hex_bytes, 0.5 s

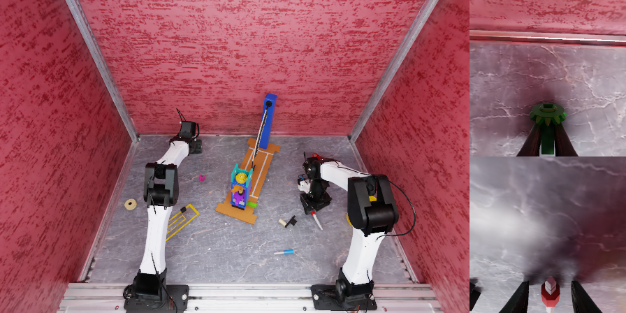R 331 877 439, 6 98 -18, 95 -1 31, 41. L -198 864 771, -1 79 62, 100 -1 4, 12. Camera 893, 1 77 64, 100 -1 0

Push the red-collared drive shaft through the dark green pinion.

7FC7EF7FD800800800967800800800800800800FFF
